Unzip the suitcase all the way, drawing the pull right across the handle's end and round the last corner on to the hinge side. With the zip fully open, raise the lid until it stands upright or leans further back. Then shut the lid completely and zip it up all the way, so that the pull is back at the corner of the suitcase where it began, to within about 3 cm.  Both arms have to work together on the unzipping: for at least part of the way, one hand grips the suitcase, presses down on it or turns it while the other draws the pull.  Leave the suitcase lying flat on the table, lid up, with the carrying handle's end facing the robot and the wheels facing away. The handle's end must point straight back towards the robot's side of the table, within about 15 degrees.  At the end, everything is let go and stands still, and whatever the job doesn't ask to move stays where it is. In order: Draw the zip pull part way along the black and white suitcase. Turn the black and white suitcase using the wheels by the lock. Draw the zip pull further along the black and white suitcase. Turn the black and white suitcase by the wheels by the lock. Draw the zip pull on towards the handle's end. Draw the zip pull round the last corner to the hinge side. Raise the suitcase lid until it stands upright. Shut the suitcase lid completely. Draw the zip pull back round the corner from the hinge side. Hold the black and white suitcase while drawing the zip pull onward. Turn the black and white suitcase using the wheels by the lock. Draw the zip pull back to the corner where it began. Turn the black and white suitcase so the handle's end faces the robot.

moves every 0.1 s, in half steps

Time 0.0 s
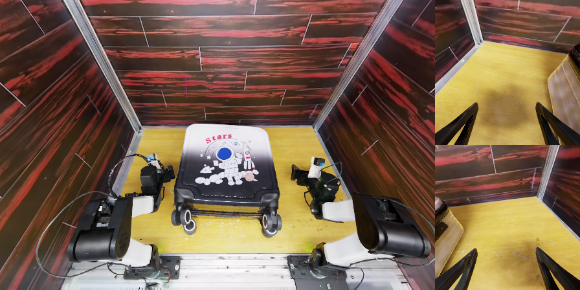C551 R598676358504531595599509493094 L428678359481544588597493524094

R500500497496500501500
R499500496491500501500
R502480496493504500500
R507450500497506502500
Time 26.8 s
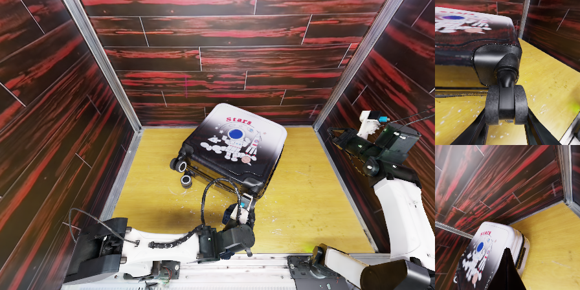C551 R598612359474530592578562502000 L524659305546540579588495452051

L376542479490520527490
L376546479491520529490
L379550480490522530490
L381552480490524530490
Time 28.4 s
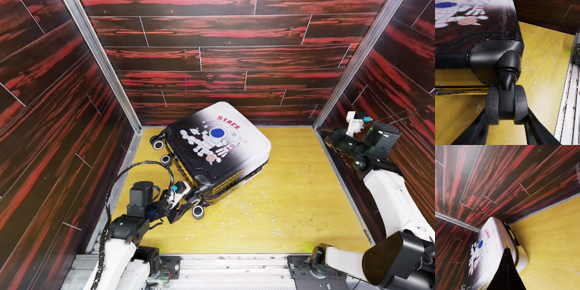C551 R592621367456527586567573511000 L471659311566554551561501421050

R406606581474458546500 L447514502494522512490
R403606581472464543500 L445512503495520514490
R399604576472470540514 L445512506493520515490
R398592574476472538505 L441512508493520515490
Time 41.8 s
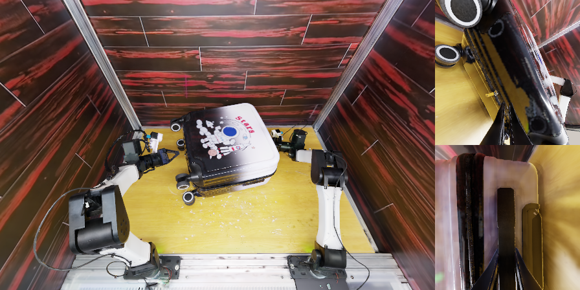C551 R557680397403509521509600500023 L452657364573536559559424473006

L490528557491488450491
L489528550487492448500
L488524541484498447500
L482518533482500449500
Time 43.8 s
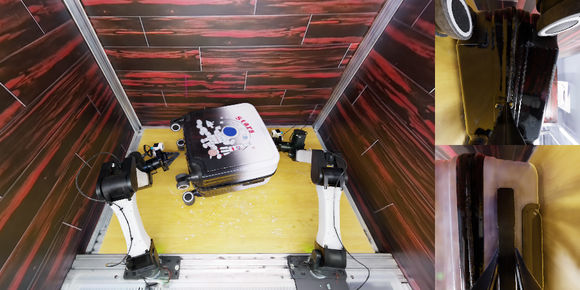C551 R557680397403509521509600500023 L449670373587503549500400506000

L494502509503494500500
L495500506
hold
hold
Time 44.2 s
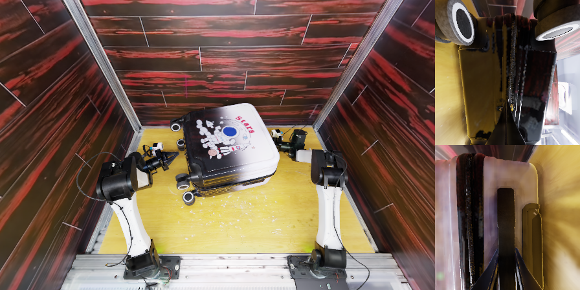C551 R557680397403509521509600500023 L448670374586503551500400505000

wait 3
L508500501
L517500503497504500500
L533500508497508500500
L545502511497512500500
L555504512497514500500
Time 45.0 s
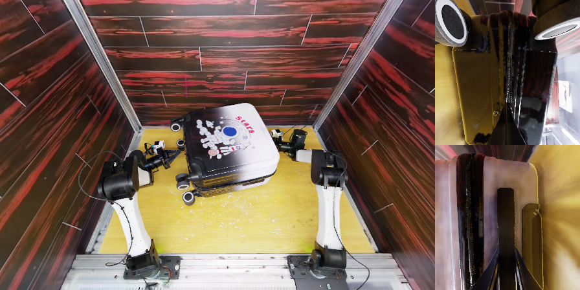C551 R557680397403509521509600500023 L451669375587502549501400503000

L557510510496516498500
L544510505496512498500
L531508502497510500500
L525504487500508500500
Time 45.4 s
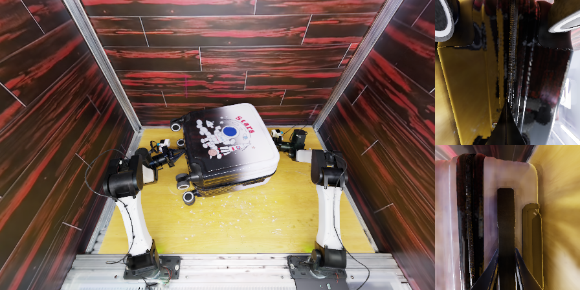C551 R557680397403509521509600500023 L455670377589502545501400503000

L528502474501510502500
L536504451501514502500
L543506427501518502500
L550502406504518502500
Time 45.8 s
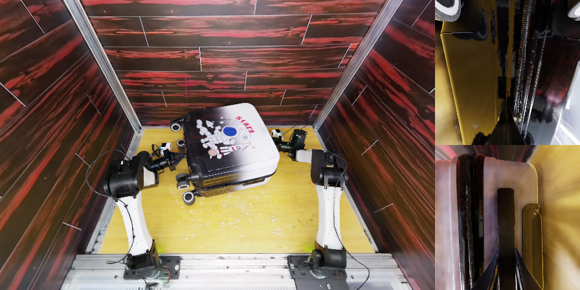C551 R557680397403509521509600500023 L457673372590503544500400506000

L546488400508518504500
L545480395512516506500
L544480394512514506500
L547484391512514506500
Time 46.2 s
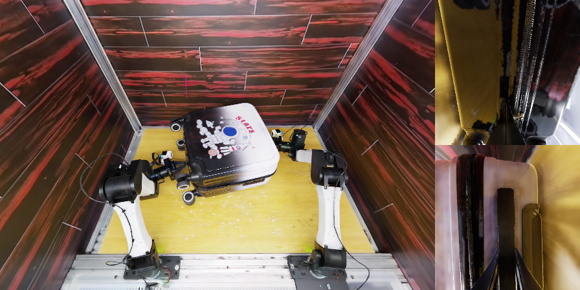C551 R557680397403509521509600500023 L461673359590504544501400507000

L547488391512514506500
L545490393509512506500
L545494393506512505500
L544496394503508508500
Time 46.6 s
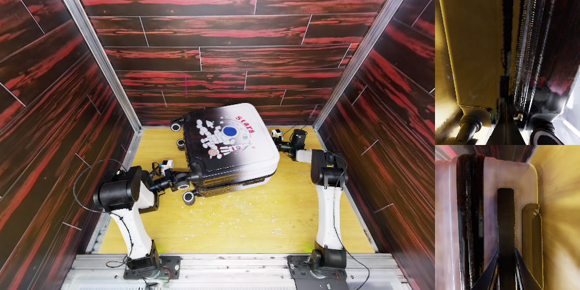C551 R557680397403509521509600500023 L465673345589506545502400508000

L542498398501504509500
L536500414495494511500
L530504429492486513500
L524504445491482514500
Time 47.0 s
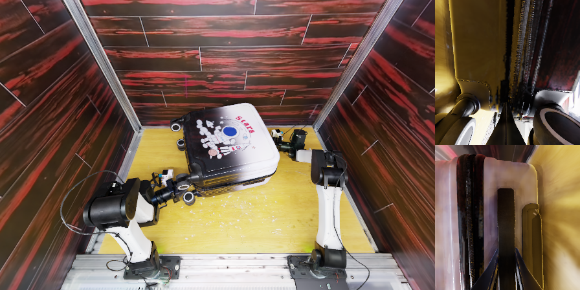C551 R557680397403509522509600500023 L468673335586511550506401511000

L520506456489480515500
L520508466488480514500
L516518468482478513500
L513522471481478514500
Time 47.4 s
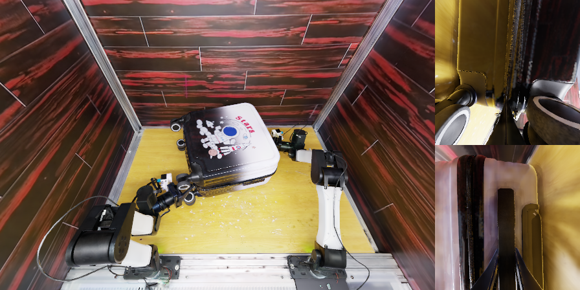C551 R557680397403509522509600500023 L470671330576518562512402514000

R499500496 L515524469479478513500
R499500496 L514526472481478511500
R498500494 L514526475481480511500
R498500494 L512520479483480510500
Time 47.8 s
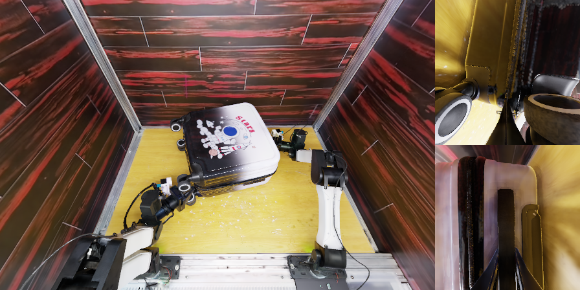C551 R557680398403509523510600500023 L471671328568525569515403520000

R500500493 L510516480484478509500
R499500491 L510514480488480507500
R497500490 L511512482490480507500
R497500490498494501490 L513510483492482506500
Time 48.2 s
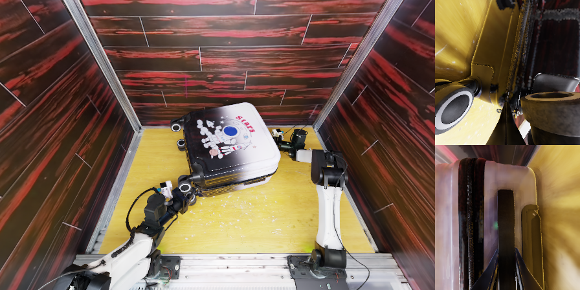C551 R557680398403510524510599500023 L472671327557531576516405527000

R497500490498494501490 L514506485492482506500
R497500490498494501490 L512504486494482505500
R497500490 L510500490495482504500
R497500492 L505498496496478501500
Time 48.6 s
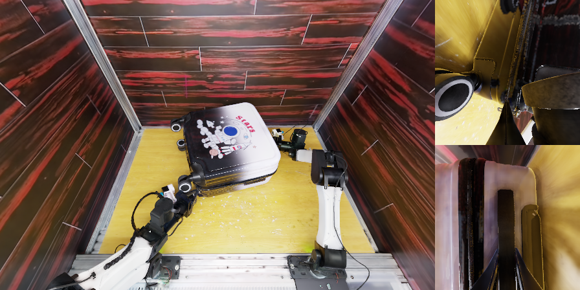C551 R557680398403510524510599500023 L475671325549534580516406531000

R497500492 L504496499496476501500
R497500492 L506492498499476498500
R497500492 L507488500500474497500
R497500492 L507486502502474496500
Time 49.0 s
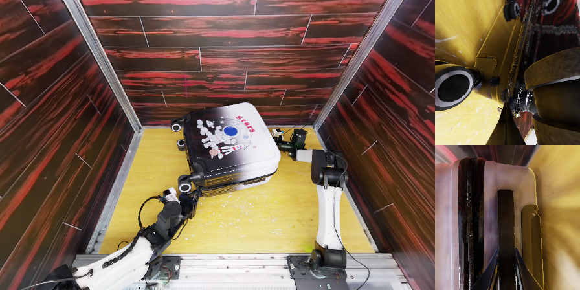C551 R557680398403510524510599500023 L477671324541536584514407533000

R497500492 L507484502504472495500
R497500492 L505482504505472494500
R497500492 L507478502507470492500
R497500492 L508478504509470491500
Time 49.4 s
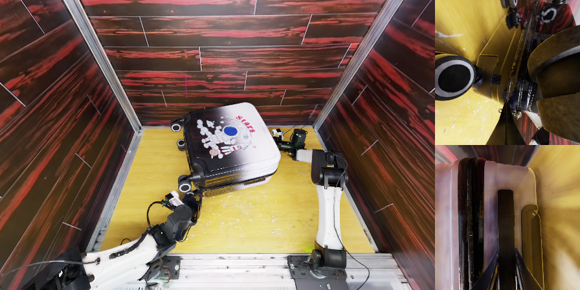C551 R557680398403510524510599500023 L479672323531537588511407535000

R497500492 L508476504510468490500
R497500492 L511474505512468489500
R497500492 L514472505513468488500
R498500494 L525472507516470488500
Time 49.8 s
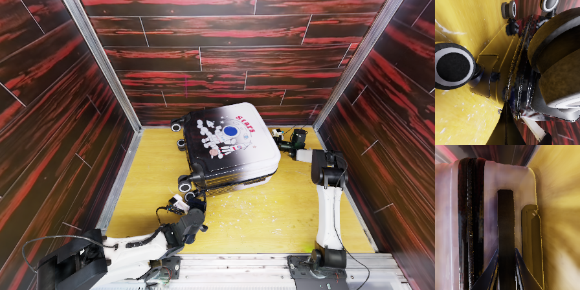C551 R557680398403510524511599500023 L482672323519534592507406534000

R498500494 L534472510516472488500
R498500494 L541476509516478488500
R498500494 L546476509516484488500
R498500494 L540476508513490488500
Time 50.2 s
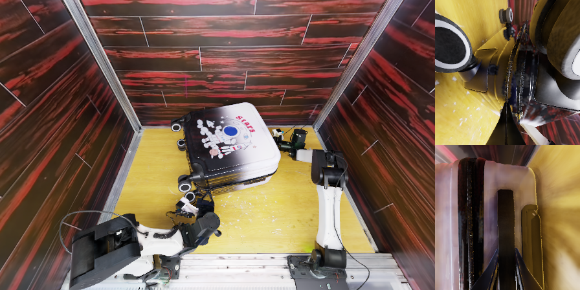C551 R557680398403510524511599500023 L488672323508530595505404529000

R498500494 L536476508512494489500
R497500492 L526474496510500490500
R498500494 L516478481508502494500
R498500494 L509484461510506500500
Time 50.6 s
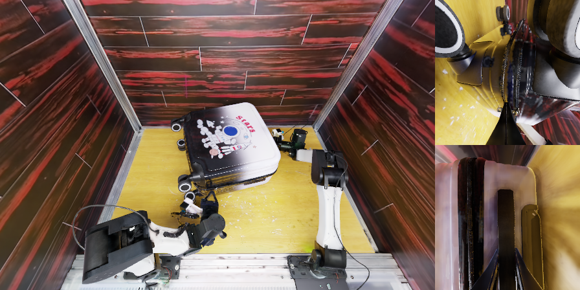C551 R557680398403510524511599500023 L492671323507525596502403525000

R498500494 L507494445509508506500
R496500495 L501500450506510508500
R496500495 L492506461503506510500
R498500497 L486504481501502509500
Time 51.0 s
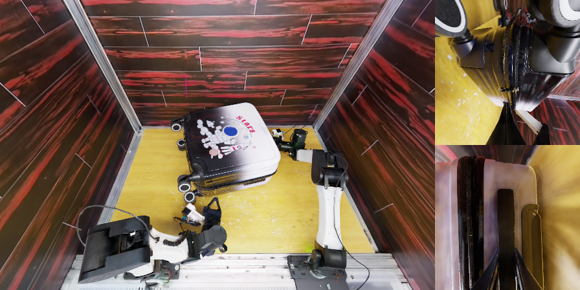C551 R557680398403510523510599500023 L496670316514522597503402522000

L485504489501500509500
L484506492500500510500
L484506492500500510500
L484506492500500510500
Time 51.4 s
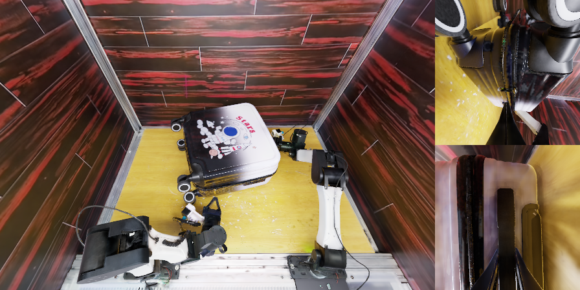C551 R557680397403510522510600500023 L495670316513522597503402522000

L484508492500500510500
L487508492500500510500
L492506496500500507500
L496504498
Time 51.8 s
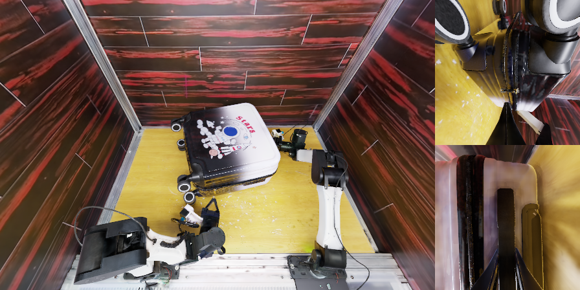C551 R557680397403510522510600500023 L494671315513522597506403522000

hold
hold
hold
hold
L496498498500506503514
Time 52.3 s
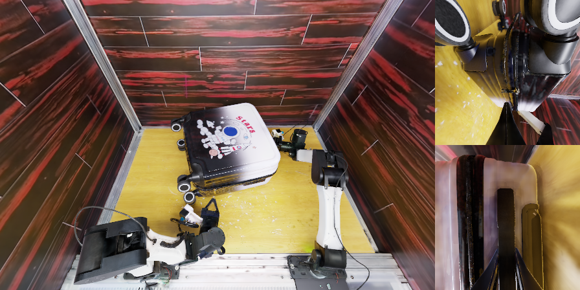C551 R557680397403510522510600500023 L493671315512522597508403521001

L493496498498512507506
L485486496496522505510
L482480496494530505500
L477480499491534504525
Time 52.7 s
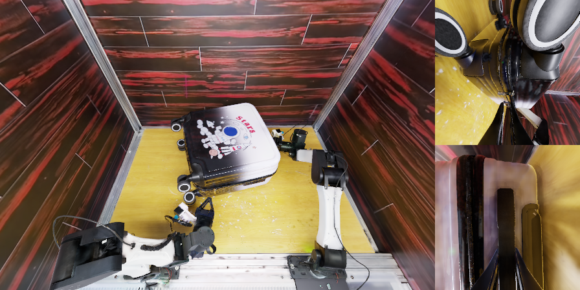C551 R557680397403510522510600500023 L488667314519522596508403521016

L479484498489540505520
L486486501486544505534
L488490501485546503524
L497494502485548503532
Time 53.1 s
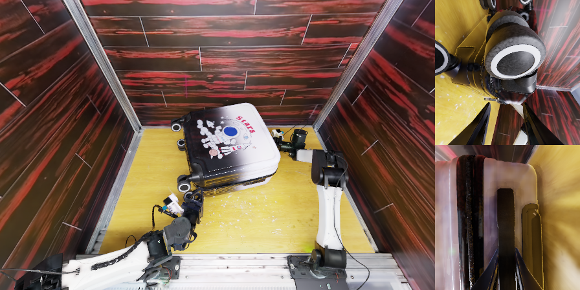C551 R557680397403510522510600500023 L481658317532521593504402520058

L503500500484548502520
L510498500486548501524
L516492501488548497514
L517478503496548491512
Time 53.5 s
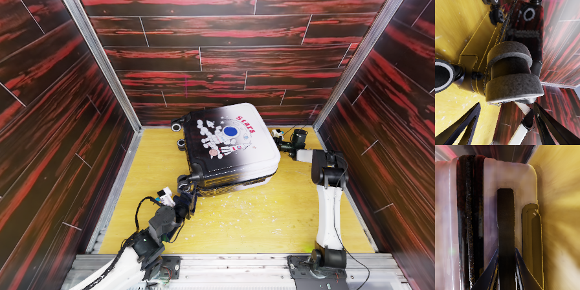C551 R557680397403510522510600500023 L475660321542527587507404526087

L515462504502548486505
L511458502508550487500
L509456499512550486500
L505456494516550488500
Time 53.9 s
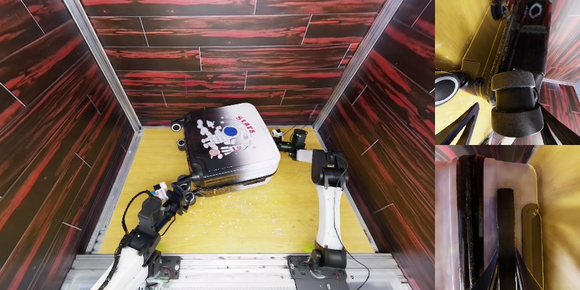C551 R557680397403510522510600500023 L470661324551528582507404528090

L503452490523552488500
L495452486530550490500
L490456483534550492500
L482462476536548496500
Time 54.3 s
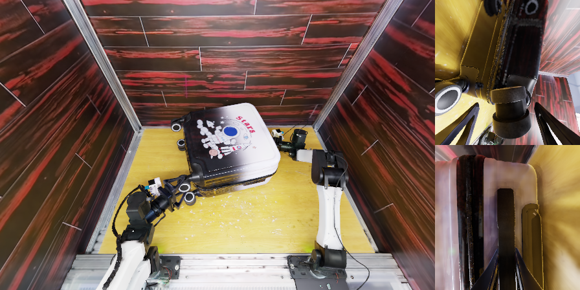C551 R557680397403510522510600500023 L463660326562521575506403523090

L476466473540548498500
L477470482538540497500
L480474490533534498500
L505472504527524500500
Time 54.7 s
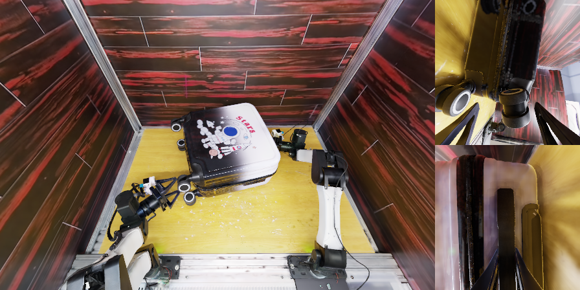C551 R557680397403510522510600500023 L456662326570515570503402518090

L523470518524514502500
L534470520520510503500
L531474522514506502500
L517476520511502502500
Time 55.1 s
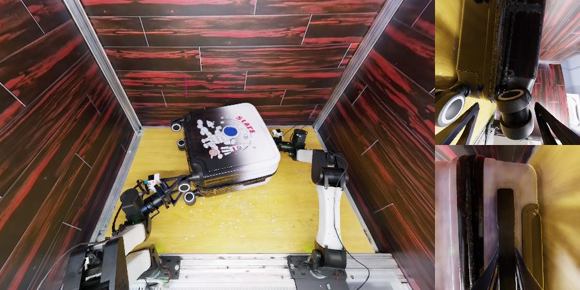C551 R557680397403510522510600500023 L461662328574512566505401513090

L512478516510502500500
L505478514509502499460
L503478510509504499460
L500482507506504498460
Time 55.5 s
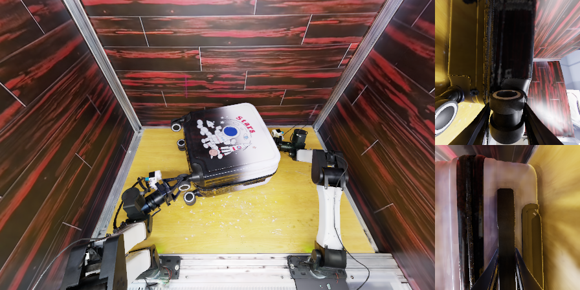C551 R557680397403510522510600500023 L462659329574509566506400507053

L501500502496504498460
L501500502496504498460
L501500502495504496460
L501500502495504496490
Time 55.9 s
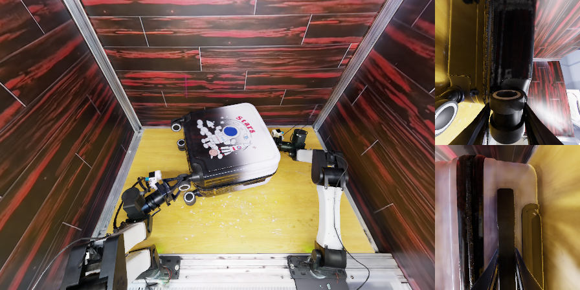C551 R557680397403510522510600500023 L462659329574509566506400507053

hold
hold
hold
hold
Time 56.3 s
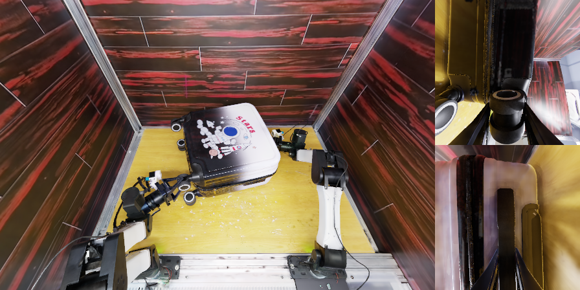C551 R557680397403510522510600500023 L462659329575509565505400508053

R502500493500498500490 L493498508499496498490
R504502485502496499490 L486498515500492500490
R506500478503498498490 L479496518500490500490
R509498471506500498490 L475496520500490500490
